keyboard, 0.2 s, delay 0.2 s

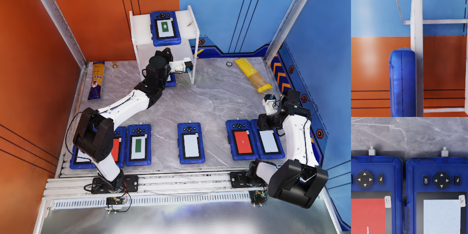R 396 778 410, -1 93 35, 100 0 4, 41. L -32 571 648, 18 1 98, -1 100 -1, 0. Camera 912, 0 87 50, 100 0 0

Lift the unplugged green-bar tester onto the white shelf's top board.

R> x1 L> w1
